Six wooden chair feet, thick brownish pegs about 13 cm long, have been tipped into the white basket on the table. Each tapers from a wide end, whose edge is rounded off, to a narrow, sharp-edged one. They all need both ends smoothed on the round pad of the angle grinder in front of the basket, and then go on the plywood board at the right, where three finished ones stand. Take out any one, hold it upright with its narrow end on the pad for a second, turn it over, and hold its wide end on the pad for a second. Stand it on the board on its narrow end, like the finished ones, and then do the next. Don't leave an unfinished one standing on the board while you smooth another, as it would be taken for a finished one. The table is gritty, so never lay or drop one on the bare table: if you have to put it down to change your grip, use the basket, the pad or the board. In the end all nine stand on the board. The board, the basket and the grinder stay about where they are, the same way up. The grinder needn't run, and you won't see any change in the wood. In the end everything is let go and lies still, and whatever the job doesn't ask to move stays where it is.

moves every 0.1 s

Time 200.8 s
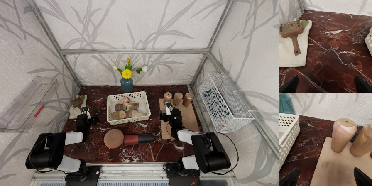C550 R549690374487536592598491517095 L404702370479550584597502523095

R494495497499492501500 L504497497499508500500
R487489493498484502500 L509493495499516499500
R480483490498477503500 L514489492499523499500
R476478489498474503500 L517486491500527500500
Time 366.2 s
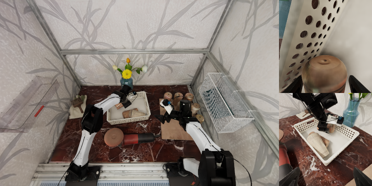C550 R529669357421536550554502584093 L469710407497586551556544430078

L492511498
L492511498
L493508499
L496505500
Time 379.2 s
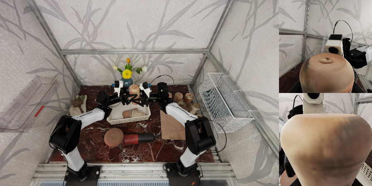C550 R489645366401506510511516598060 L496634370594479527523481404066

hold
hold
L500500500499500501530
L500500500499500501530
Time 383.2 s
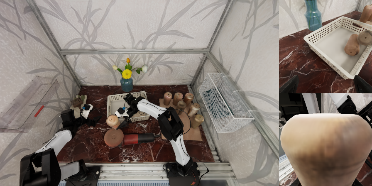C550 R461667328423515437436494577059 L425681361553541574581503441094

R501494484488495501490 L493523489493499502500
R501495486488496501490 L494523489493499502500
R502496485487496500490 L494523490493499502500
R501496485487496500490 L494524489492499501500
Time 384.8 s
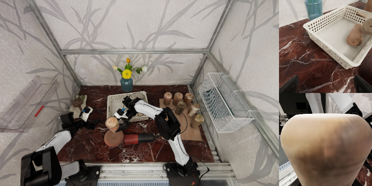C550 R460666324427507432432500573059 L422688358550548572582501443094

hold
hold
hold
hold
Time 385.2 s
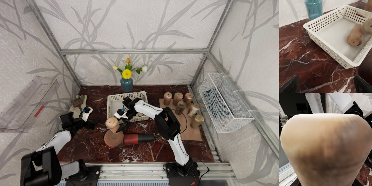C550 R461667323427507432432502573059 L421688358550548572582501443094

hold
R500512501
R500522501
R501530500
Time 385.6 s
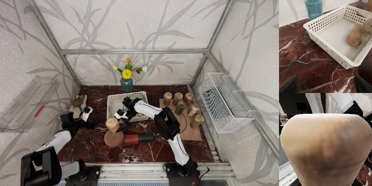C550 R460669324427507432432501573059 L421688358550548572582501443094

R502529500
R501526500
R501520500
R501518499
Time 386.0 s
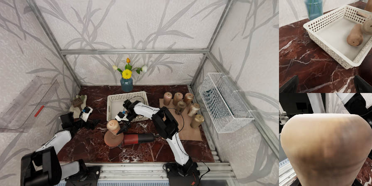C550 R460675323427507432432502573059 L421688358550548572582501443094

R501516499
R501516500
R502515500
R502515499
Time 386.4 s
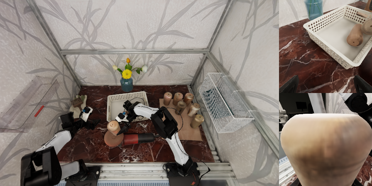C550 R460678324427507432432500573059 L421688358550548572582501443094

R502514498
R502513498
R502511499
R502509499
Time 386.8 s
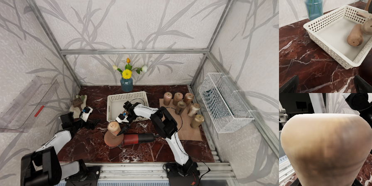C550 R460680324427507432432500573059 L421688358550548572582501443094

R502509499
R502509499
R502509499
R502508499
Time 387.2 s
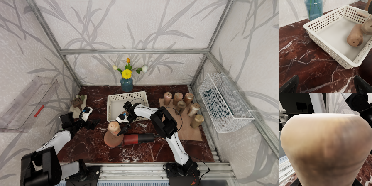C550 R460680323427506432432499573059 L421688358550548572582501443094

R502508499
R501508499500500497490
R501508499500500497490
R501508500500501496490
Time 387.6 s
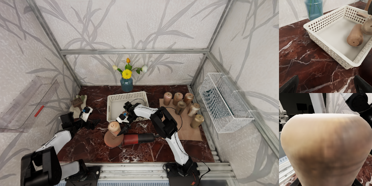C550 R460680323427504432432499573059 L421688358550548572582501443094

R501508500500501496490
R501507500501500496490
R500507500503501495490
R500507501503501495490
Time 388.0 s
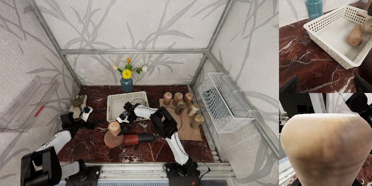C550 R461680323427503432432500573059 L421688358550548572582501443095

R500507500502500496490
R501506501503500496490
R501506500503500497490
R501506500
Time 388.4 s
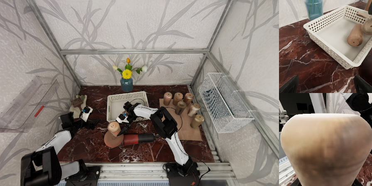C550 R460680323427505432431500573059 L421688358550548572582501443095

R501506500
R500506500
R500506500
R500506500
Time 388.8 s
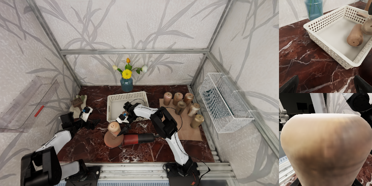C550 R460680323427505431431499573059 L421688358550548572582501443095

R500506500
R500506500
R500506500
R500506500
R500506500
R501483501
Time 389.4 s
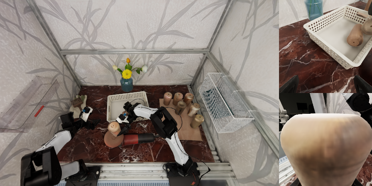C550 R460680323427506431431499573059 L421688358550548572582501443095

R501460501500501498490
R501438501
R501417500
R502419500498501506490
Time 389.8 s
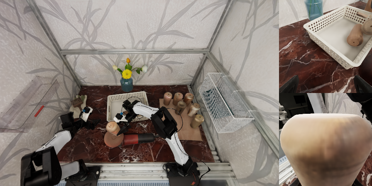C550 R460678324429519432432508573059 L421688358550548572582501443095

R501421498497500513490
R502428496497499517490
R500413496497499518490
R499415497497499520490
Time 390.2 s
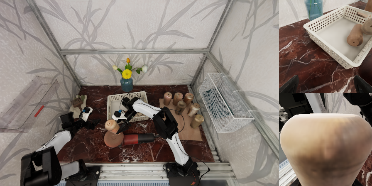C550 R460672324430522432433512573059 L421688358550548572582501443095

R498421497497500521490
R500411494496499521490
R500417493496499520490
R500418494497499522490
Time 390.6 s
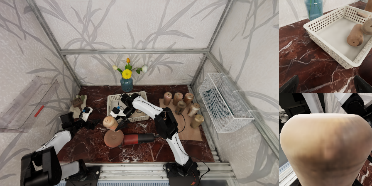C550 R460664325430523433433511573059 L421688358550548572582501443095

R501432493479503505490
R501439492461507488490
R500439493448511475490
R499439495441513469490
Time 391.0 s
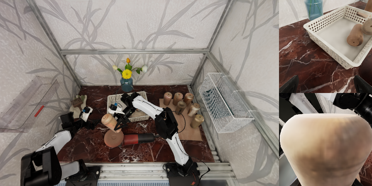C550 R460662325430523433449550570059 L421688358550548572582501443095

R499439495438514466490
R499439494437514465490
R499438494437514465490
R499435494438513465490
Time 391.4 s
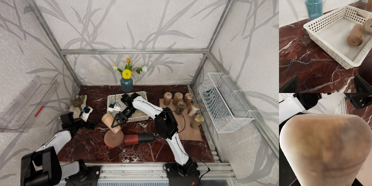C550 R458663326429524434504595530059 L421688358550548572582501443095

R499434494438513466490
R499434494438514466490
R498439495437514464490
R498440495437514464490
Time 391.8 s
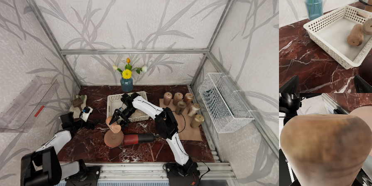C550 R458663327429525434555578471059 L421688358550548572582501443095

R498436495438514465490
R498436496438514465490
R498436496445512472490
R498436496452511479490
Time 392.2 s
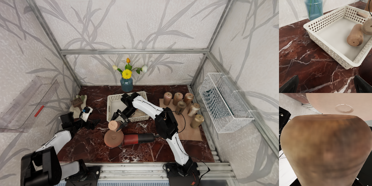C550 R458664327430527434571517431059 L421688358550548572582501443095

R497447495467507493490
R497457495478504505490
R497461494488501514490
R497458495493500518490
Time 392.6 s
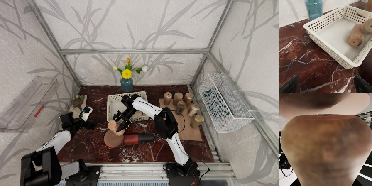C550 R458669327430527433566489426059 L421688358550548572582501443095

R495454496496500521490
R495456496496500521490
R496457496496500521490
R496455496497500521490
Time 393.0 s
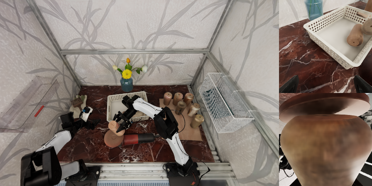C550 R458671327429525434565487425059 L421688358550548572582501443095

R495458495499499521490
R495461494499498520490
R494461494500498520490
R494461494499498519490
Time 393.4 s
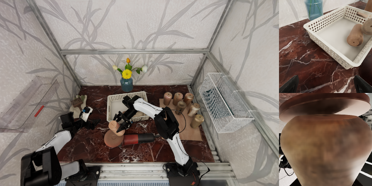C550 R459671327428524434565488425059 L421688358550548572582501443095

R494461494499498519490
R494461494500498519490
R494461494500498519490
R494461494500498519490
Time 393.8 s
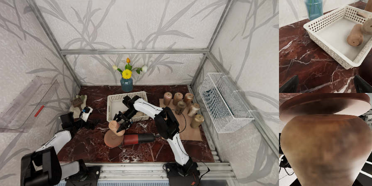C550 R459671327428523434565488425059 L421688358550548572582501443095

R494462494500498519490
R494462494499498518490
R496463495498498516490
R501465499495499513490
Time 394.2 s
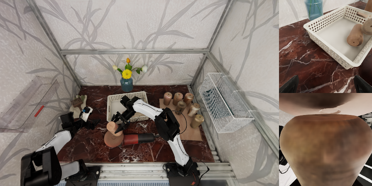C550 R456668325428521434568498426060 L421688358550548572582501443095

R503471502493500509490
R503477502493500507490
R503484502494500505490
R503489501496500503490
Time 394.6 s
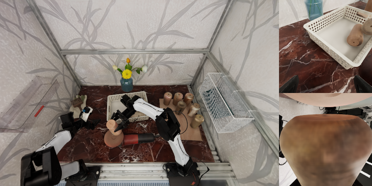C550 R456662325427514433568499426060 L421688358550548572582501443095

R501494500497500502490
hold
hold
R500503500
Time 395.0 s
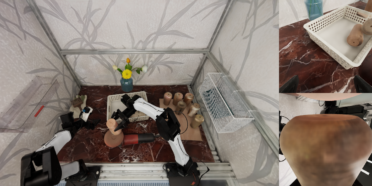C550 R457660325427511433568499427060 L421688358550548572582501443095

R500503500
R500503500
R500503500
R500503500
R500503500
R500503500
R500503500
R500503500
R500502500
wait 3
R499511500
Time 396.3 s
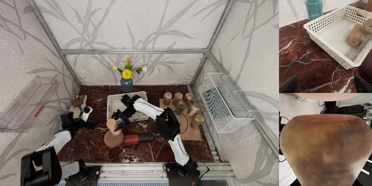C550 R457661325427511432568499427059 L421688358550548572582502443095

R499518500
R500518500
R499516501
R498515502
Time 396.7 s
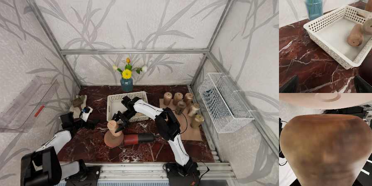C550 R457665325427511432568499427059 L421688358550548572582502443095

R498517502
R498517501
R498517502
R498518502
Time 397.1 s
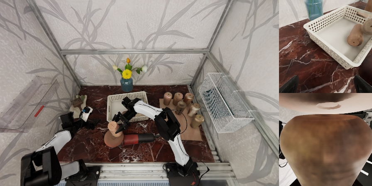C550 R457667325427511433568500427059 L421688358550548572582502443095

R498517502
R498518502
R498519502
R498518502
